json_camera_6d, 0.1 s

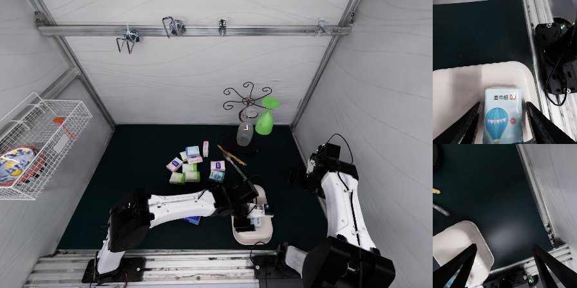R 343 170 676, 10 41 91, 92 31 -24, 89. L 141 296 675, 57 57 59, -9 76 -65, 69. Camera 793, 0 -64 -77
{"right": {"position": [0.343, 0.170, 0.676], "rotation": [0.378, -0.858, 0.347, 0.920, 0.307, -0.243], "gripper": 0.089}, "left": {"position": [0.141, 0.296, 0.675], "rotation": [0.814, -0.319, -0.486, -0.090, 0.757, -0.647], "gripper": 0.069}}

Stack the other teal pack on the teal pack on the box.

{"right": {"position": [0.343, 0.170, 0.676], "rotation": [0.378, -0.858, 0.348, 0.920, 0.307, -0.242], "gripper": 0.089}, "left": {"position": [0.126, 0.279, 0.655], "rotation": [0.843, -0.311, -0.440, -0.070, 0.746, -0.662], "gripper": 0.089}}
